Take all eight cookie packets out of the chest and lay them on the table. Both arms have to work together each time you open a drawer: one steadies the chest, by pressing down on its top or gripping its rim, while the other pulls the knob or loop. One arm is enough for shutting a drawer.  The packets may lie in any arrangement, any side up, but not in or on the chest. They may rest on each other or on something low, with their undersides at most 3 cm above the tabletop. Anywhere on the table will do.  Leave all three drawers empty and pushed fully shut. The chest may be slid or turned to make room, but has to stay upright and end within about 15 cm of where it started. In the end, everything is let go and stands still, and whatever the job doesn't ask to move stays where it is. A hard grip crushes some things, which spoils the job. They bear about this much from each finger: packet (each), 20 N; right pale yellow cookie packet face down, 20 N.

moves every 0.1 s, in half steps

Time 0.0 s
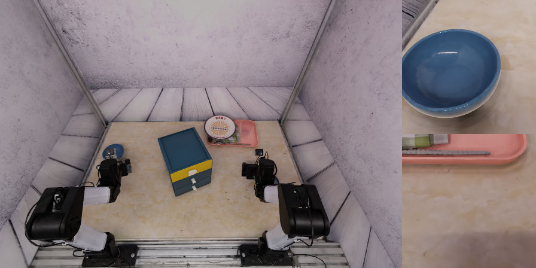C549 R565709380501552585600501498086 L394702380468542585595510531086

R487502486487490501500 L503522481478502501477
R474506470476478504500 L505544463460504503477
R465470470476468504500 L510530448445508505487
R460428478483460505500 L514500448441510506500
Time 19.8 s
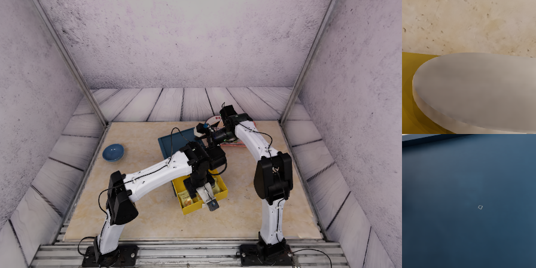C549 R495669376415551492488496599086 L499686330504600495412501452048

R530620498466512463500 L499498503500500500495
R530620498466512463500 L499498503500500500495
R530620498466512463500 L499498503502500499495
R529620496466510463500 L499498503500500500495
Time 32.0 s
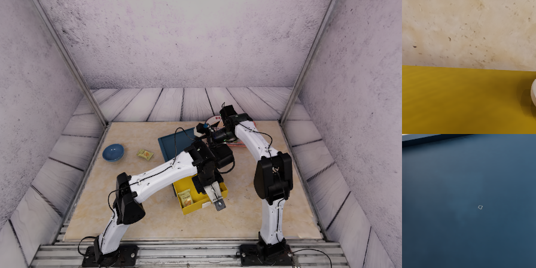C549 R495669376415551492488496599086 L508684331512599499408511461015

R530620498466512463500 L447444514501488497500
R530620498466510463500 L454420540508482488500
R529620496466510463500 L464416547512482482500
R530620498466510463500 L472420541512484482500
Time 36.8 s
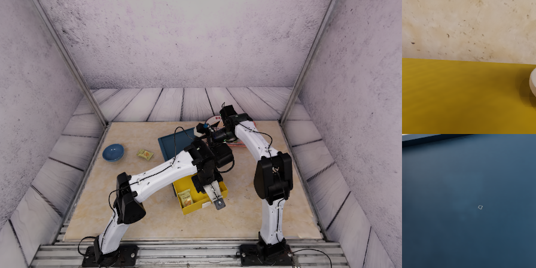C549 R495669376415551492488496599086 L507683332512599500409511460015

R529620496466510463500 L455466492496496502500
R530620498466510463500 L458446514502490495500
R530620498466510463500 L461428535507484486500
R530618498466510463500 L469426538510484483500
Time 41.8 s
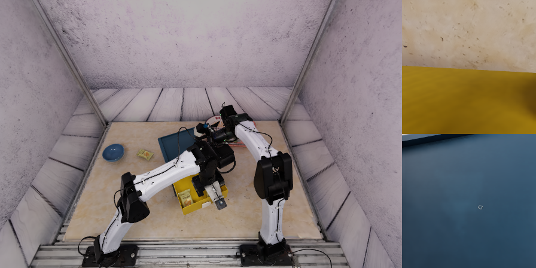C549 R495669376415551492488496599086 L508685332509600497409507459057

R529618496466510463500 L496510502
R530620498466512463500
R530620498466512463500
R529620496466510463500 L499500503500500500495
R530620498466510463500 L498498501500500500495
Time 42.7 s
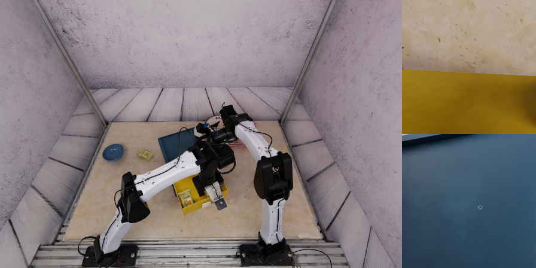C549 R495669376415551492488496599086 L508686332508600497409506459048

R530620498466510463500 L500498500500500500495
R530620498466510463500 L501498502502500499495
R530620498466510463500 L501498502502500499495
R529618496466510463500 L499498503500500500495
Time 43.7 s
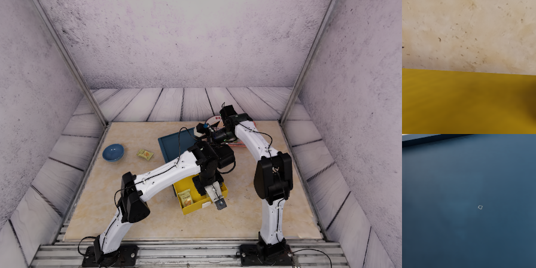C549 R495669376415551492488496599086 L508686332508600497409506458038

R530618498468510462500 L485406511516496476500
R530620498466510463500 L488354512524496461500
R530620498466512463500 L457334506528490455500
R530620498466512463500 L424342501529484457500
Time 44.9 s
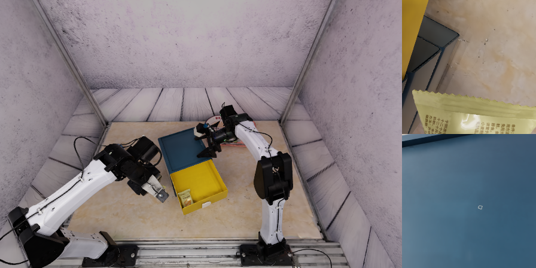C549 R495669376415551492488496599086 L452675333518597515437523426038

R530620498466510463500 L391586555514460498500
R530620498466510463500 L387586552517462499500
R530620498466510463500 L379576547518466501500
R529620496466510463500 L374570542521470502500
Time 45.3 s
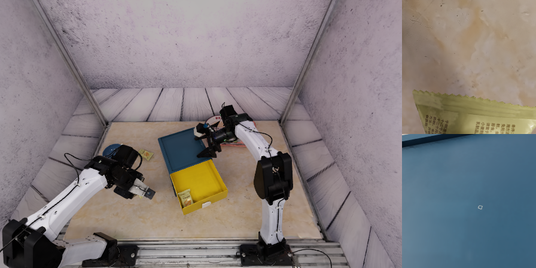C549 R495669376415551492488496599086 L430693337511598517459520411038

R530618498468510462500 L367568541521472504500
R530620498466512463500 L365568540520474506500
R529620496466510463500 L368570532514474507500
R530620498466510463500 L371574524510474507500
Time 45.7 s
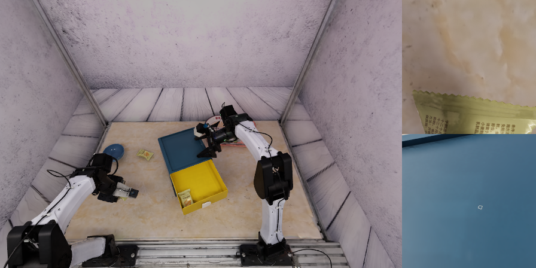C549 R495669376415551492488496599086 L406706339503598519480520404038

R530620498466510463500 L413584510489484500500
R530620498466510463500 L452588501473494494500
R529620496466510463500 L488568503473504492500
R530618498466510463500 L499544507480504494500
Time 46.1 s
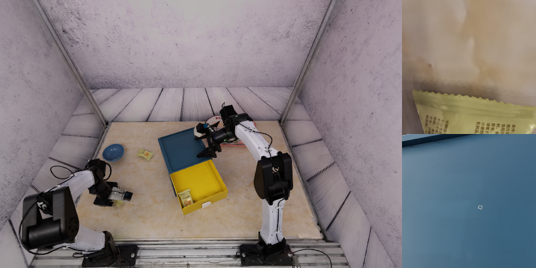C549 R495669376415551492488496599086 L398722337505600501487502401038

R530620498466512463500 L499514518494504496500
R530618498466512463500 L498504521499502498500
R530620498466510463500 L500500515
R529620496466510463500 L500496511
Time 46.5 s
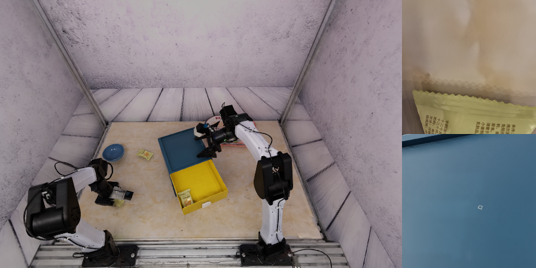C549 R495669376415551492488496599086 L397724338506600497487498401038

R530618498466510463500 L500492511
R530620498466512463500 L500492511506502499500
R530620498466512463500 L500492511506502499500
R530620498466510463500 L500492511506502499500
R530620498466510463500 L500492511
R529620496466510463500 L501492508
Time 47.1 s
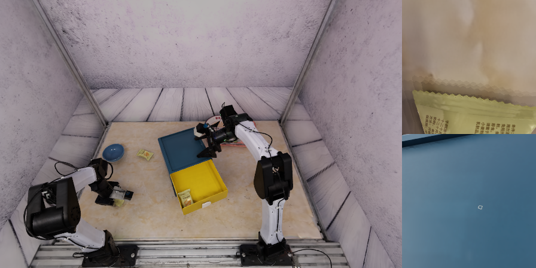C549 R495669376415551492488496599086 L397724338506600498487499401038

R529618496466510463500 L501492508
R529620496466510463500 L500494504
R530620498466510463500 L500494504
R530620498466512463500 L499496503
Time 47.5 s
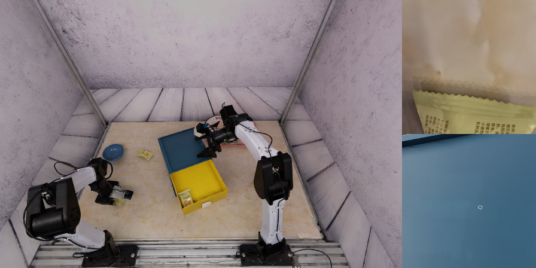C549 R495669376415551492488496599086 L397724339506600499486500401038

R529620496466510463500
R530620498466510463500
R529620496466510463500
R529620496466510463500
R530620498466510463500 L500496500500500500525
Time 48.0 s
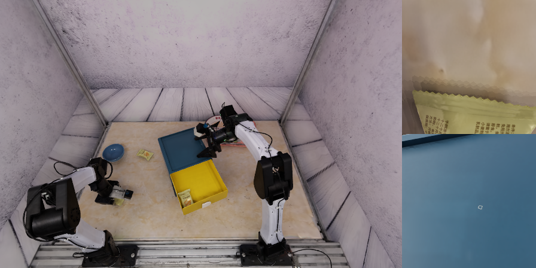C549 R495669376415551492488496599086 L397723339506600500486501401043

R530620498466512463500 L500492500503500501525
R530618498466512463500 L500478496510500502515
R529620496466510463500 L502466490515500504500
R530620498466510463500 L520436476522504506500
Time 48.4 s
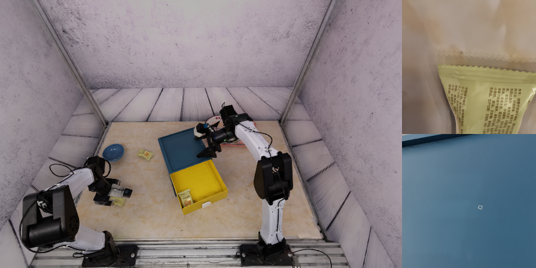C549 R495669376415551492488496599086 L397718341504599509486510401063

R530620498466510463500 L539418459524506505500
R530620498466510463500 L576414449512518501500
R529620496466510463500 L606422447496526500500
R530618498466510463500 L621434451484532498500
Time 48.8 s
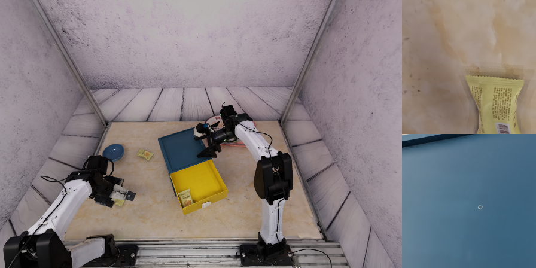C549 R495669376415551492488496599086 L410702337505597522471522407063

R530620498466510463500 L615430464485530500500
R530620498466512463500 L609422469489528500500
R530620498466512463500 L605418471492528501500
R530620498466510463500 L602418468491532504500
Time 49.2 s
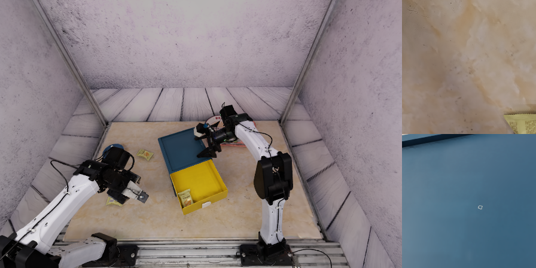C549 R495669376415551492488496599086 L431686335514597521450525417063

R530620498466510463500 L601422466490534507500
R530620498466512463500 L599424467490534507500
R530620498466510463500 L599422467492536506500
R530620498466510463500 L608426477493536505500
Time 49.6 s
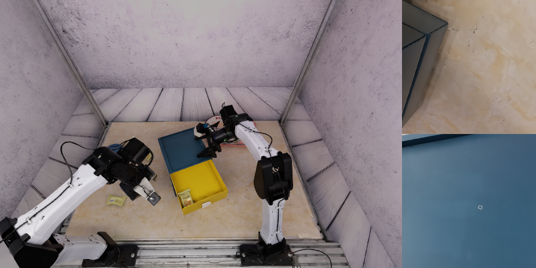C549 R495669376415551492488496599086 L451670331520597516431525432063

R529620496466510463500 L616432481495538504500
R529620496466510463500 L627456490497534503500
R530618498466510463500 L632474497497532503500
R530620498466512463500 L620492500495526504500
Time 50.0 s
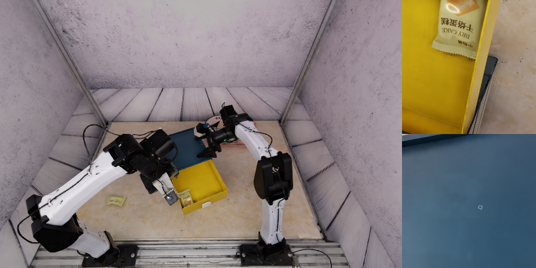C549 R495669376415551492488496599086 L473659330525596513418528450063

R530618498468510462500 L607502505497522503500
R529620496466510463500 L577508506497514503500
R530620498466510463500 L556510504499510503500
R530620498466510463500 L533512501498506505500
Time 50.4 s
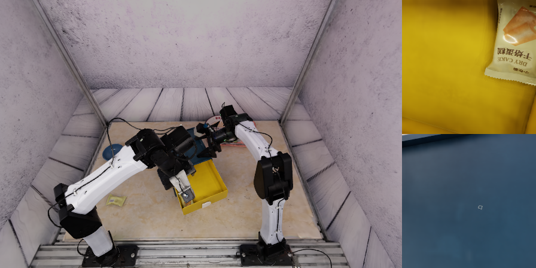C549 R495669376415551492488496599086 L485658331527596512415529456063

R529620496466510463500 L520514500498504505500
R530618498466510463500 L511518500498502505500
R530620498466512463500 L509520500498502505500
R529620496466510463500 L509520500498502505500
R530620498466510463500 L509518500498502505500
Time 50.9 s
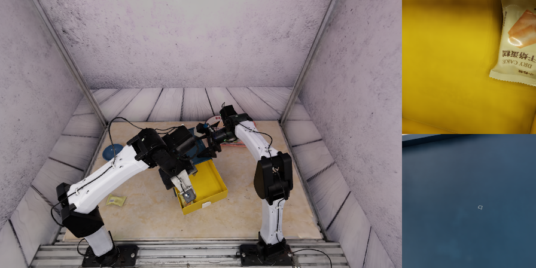C549 R495669376415551492488496599086 L486658331527596511415529457063

R530620498466510463500 L509518500
R530620498466510463500 L507516501
R530620498466510463500 L503508503
R529618496466510463500
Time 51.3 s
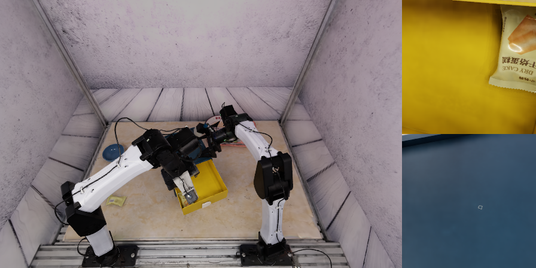C549 R495669376415551492488496599086 L487660331525596510414527457063

R530620498466510463500
R530618498466512463500
R530618498466510463500 L500518489496502506460
R530620498466510463500 L500536476494506511460
R530620498466512463500 L497564460487510519469
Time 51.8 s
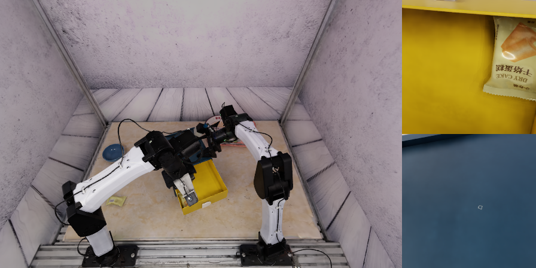C549 R495669376415551492488496599086 L487663328522597507412523459022

R529620496466510463500 L493578450484512524490
R530620498466510463500 L490582463483508527495
R530620498466510463500 L488580477483504527500
R530620498466510463500 L489570490486500524500
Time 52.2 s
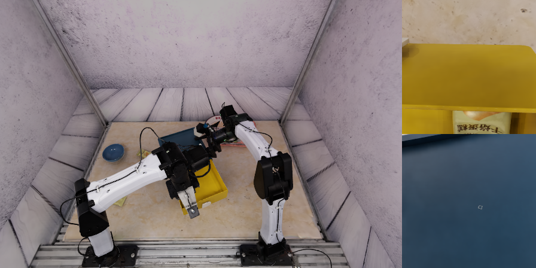C549 R495669376415551492488496599086 L486676323508600498408507462015

R530620498466512463500 L489560494489498520500
R530618498466510463500 L489540496491498515500
R529620496466510463500 L492528497494498511500
R530620498466512463500 L495520498495498509500
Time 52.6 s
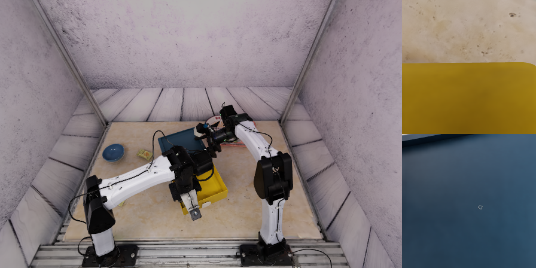C549 R495669376415551492488496599086 L486682322501600494408499462015

R530620498466512463500 L495520498495498509500
R530620498466510463500 L503518503496500506500
R529620496466510463500 L514514507
R529620496466510463500 L525512511499500503500
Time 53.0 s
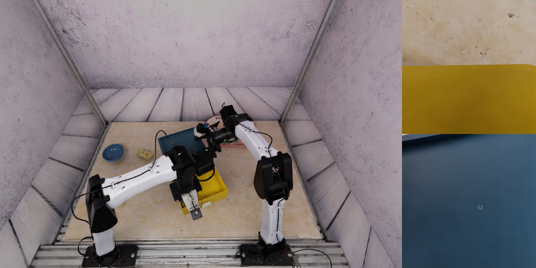C549 R495669376415551492488496599086 L486683323499600493408497462015

R530620498466510463500 L536512517500500500500
R530620498466510463500 L540510517503500497500
R530618498466510463500 L542506516504500494500
R530620498466510463500 L531486517506500489500
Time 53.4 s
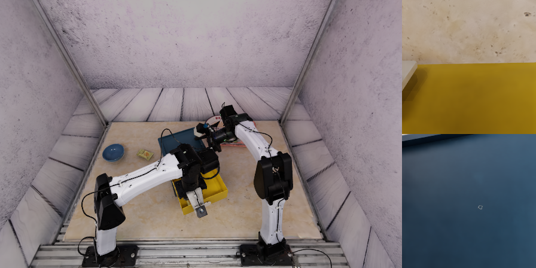C549 R495669376415551492488496599086 L491683325501600494407499462015

R530620498466512463500 L524466520510500483500
R529618496466510463500 L508446538514494476500
R530620498466510463500 L488430553515488474500
R530620498466510463500 L477426552515488474500
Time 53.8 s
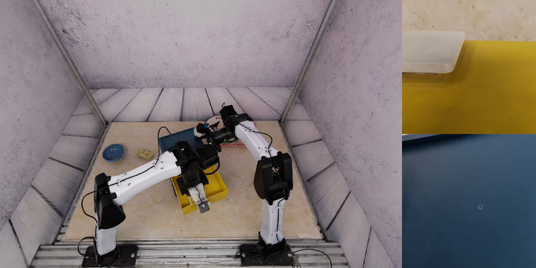C549 R495669376415551492488496599086 L493680330509600499409507460015

R529620496466510463500 L474422544514488476500
R529620496466510463500 L485436520512494482500
R530620498466512463500 L493456505508498488500
R530620498466510463500 L496470500505500491500
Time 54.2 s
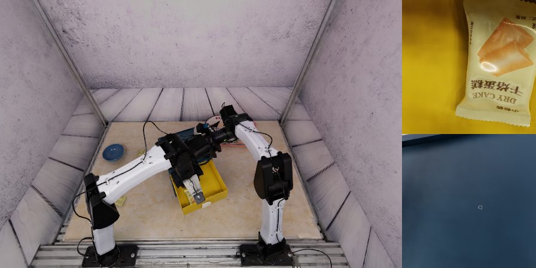C549 R495669376415551492488496599086 L491675334515599503411515457015

R530620498466510463500 L496472500503500492500
R529620496466510463500 L495472498503500492500
R529620496466510463500 L495472498503500492500
R530618498466510463500 L497474497503500492500
R530620498466510463500 L497480499
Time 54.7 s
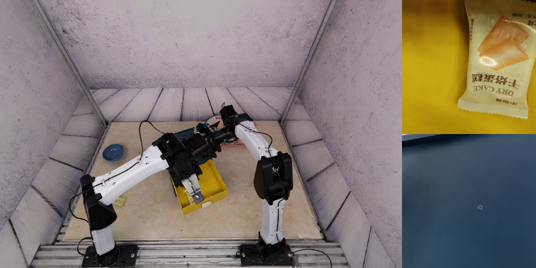C549 R495669376415551492488496599086 L490672334517598505411518457015

R530620498466510463500 L500490500
R530620498466510463500
R530620498466510463500
R530618498466510463500
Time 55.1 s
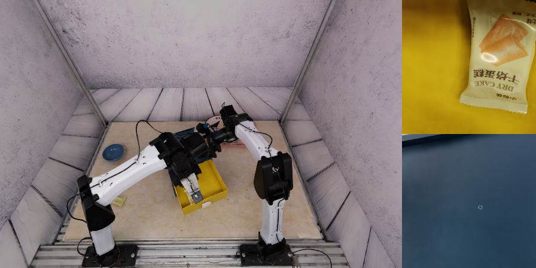C549 R495669376415551492488496599086 L490671334519598505412519457015

R529618496466510463500
R529620496466510463500
R530620498466510463500
R530620498468512462500 L504512485498506505540
R529620496466510463500 L509522470497510508540
R530620498466510463500 L510540454492516512531
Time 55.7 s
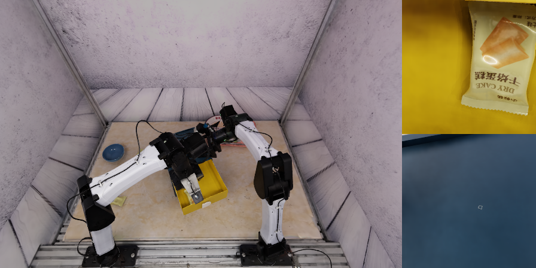C549 R495669376415551492488496599086 L491671333519598505411519459056

R530620498466510463500 L507558442490518517510
R529620496466510463500 L499568452488514523505
R530620498466510463500 L493570470488508523500
R530620498466510463500 L494562487489504520500
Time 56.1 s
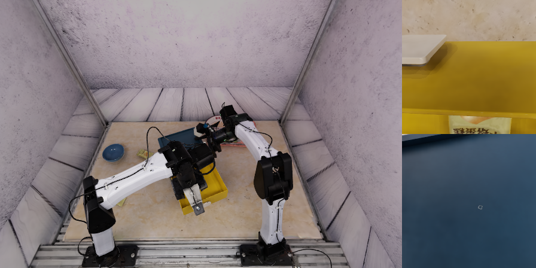C549 R495669376415551492488496599086 L491677326512599499407511464063

R530620498466510463500 L494562492489502520500
R529618496466510463500 L495558493490502517500
R530620498466512463500 L494552492492502517500
R530620498466512463500 L494544492493502514500
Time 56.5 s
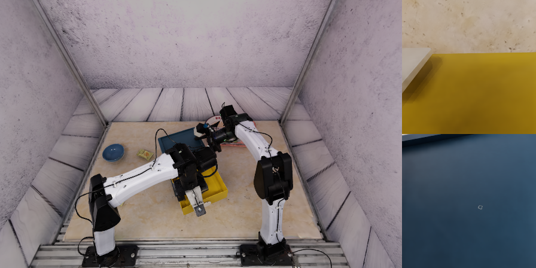C549 R495669376415551492488496599086 L491682326507600497407505464063

R529620496466510463500 L495536493494502511500
R529620496466510463500 L495530493494500511500
R530620498466512463500 L494528492496502511500
R530618498466512463500 L494528492496502511500
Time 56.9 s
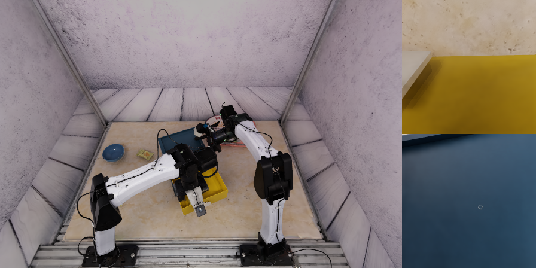C549 R495669376415551492488496599086 L492683326506600496407505464063

R530620498466510463500 L494526492495502509500
R530620498466510463500 L493524494495500509500
R529620496466510463500 L494518496496500506500
R530618498468510462500 L497508497
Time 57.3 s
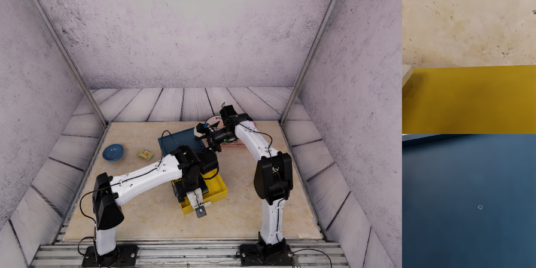C549 R495669376415551492488496599086 L491686326503600494407500464063

R530620498466512463500
R530620498466512463500
R530620498466510463500 L498498501500500500495
R529620496466510463500 L498496501500500500495
R530618498466510463500 L498496501500500500495
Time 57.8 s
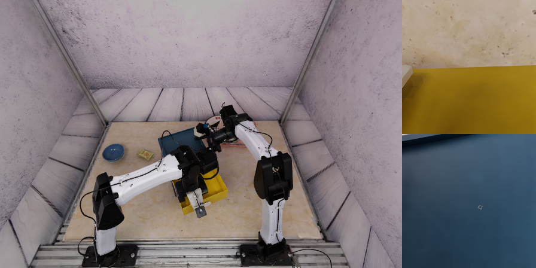C549 R495669376415551492488496599086 L491686326503600494407500464058

R529620496466510463500 L499498498500500500495
R530620498466510463500 L499498498500500500495
R530618498466512463500 L499498498500500500495
R530618498466510463500 L498498501500500500495
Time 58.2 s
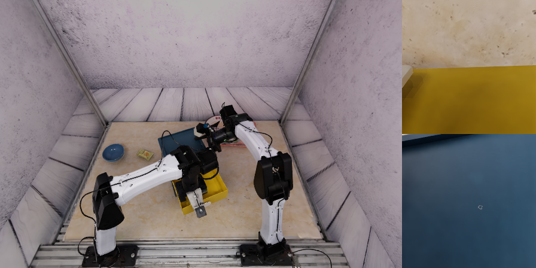C549 R495669376415551492488496599086 L491686326503600494407500464052

R529620496466510463500 L498498501500500500495
R530620498466510463500 L499498498500500500495
R529620496466510463500 L499498498500500500495
R530620498466512463500 L499498498500500500495
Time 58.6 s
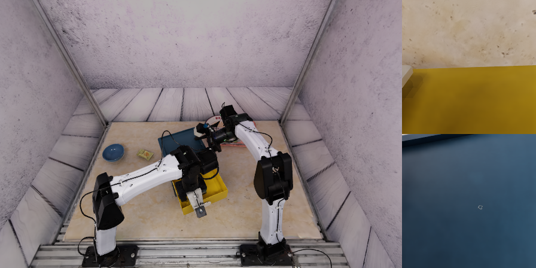C549 R495669376415551492488496599086 L491686326503600494407500464044

R529618496466510463500 L498498501500500500495
R530620498466510463500 L498498501500500500495
R530620498466510463500 L500498500500500500495
R530620498466510463500 L500498500500500500495
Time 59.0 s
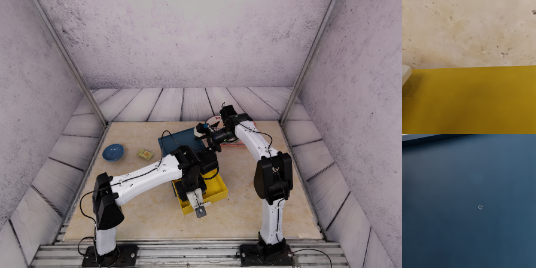C549 R495669376415551492488496599086 L491686325502600494407500464039

R530620498466510463500
R529620496466510463500
R529620496466510463500
R530620498466512463500 L505478507506500493508
R530618498466512463500 L511458515509498485500
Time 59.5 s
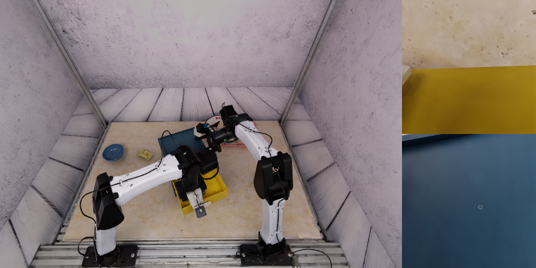C549 R495669376415551492488496599086 L491686326503600494407500464039

R530620498466510463500 L514404518519498470500
R530620498466510463500 L520356520527498453500
R530618498466510463500 L472344517527494453500
R529620496466510463500 L426354515525490458500
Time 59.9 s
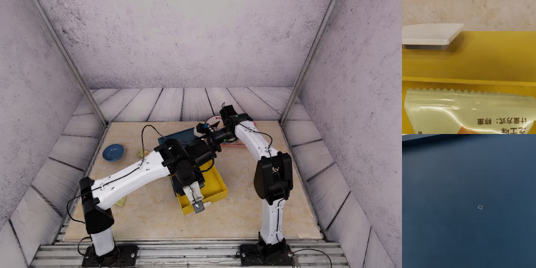C549 R495669376415551492488496599086 L491669328520598504409520464039

R530620498466512463500 L370410512512486477500
R530620498466512463500 L341462507501486493500
R529620496466510463500 L335496512495484502500
R530620498466510463500 L341502516495484502500
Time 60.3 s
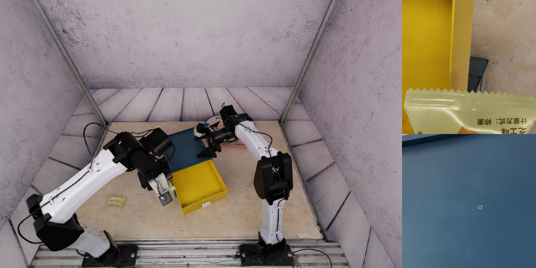C549 R495669376415551492488496599086 L464662330522597508415523453039

R530620498466510463500 L367500561501476497500
R530620498466512463500 L389500599505470498500
R530620498466512463500 L419532634508466499500
R530620498466510463500 L441560655511466500500
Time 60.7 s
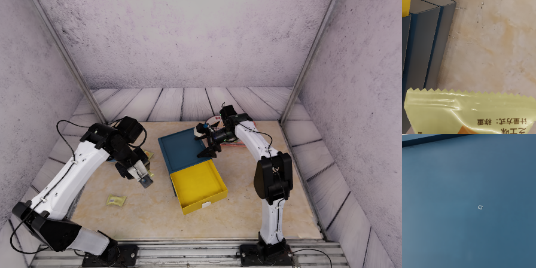C549 R495669376415551492488496599086 L443665344518598511426521436039

R530620498466510463500 L454588654511468500500
R530620498466510463500 L451606646509468500500
R529618496466510463500 L443614634508468503500
R530620498466510463500 L435614629507468506500
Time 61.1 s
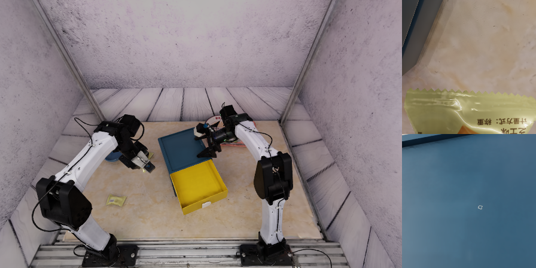C549 R495669376415551492488496599086 L434682364515598511439518423039

R530620498466512463500 L424614621505466507500
R530618498466512463500 L416616616503464507500
R529620496466510463500 L411616605501464508500
R530620498466510463500 L410616599500464509500
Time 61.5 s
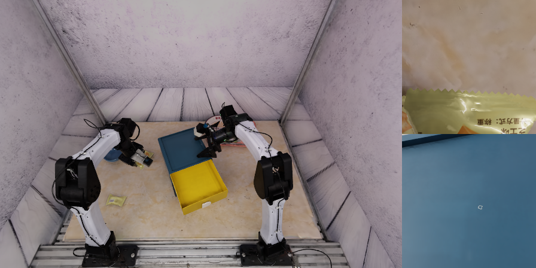C549 R495669376415551492488496599086 L421703378510599507452511413039

R530620498466510463500 L430610579495472509500
R530618498466510463500 L449600564492478506500
R529620496466510463500 L473576543493488505500
R530620498468510462500 L487558525493492503500
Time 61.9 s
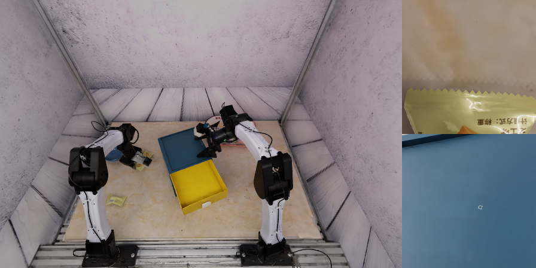C549 R495669376415551492488496599086 L414720384508600499460502408039

R530618498466512463500 L490536517497494503500
R530620498466512463500 L491522519499494503500
R529620496466510463500 L492514517
R530620498466510463500 L491508515502496504500
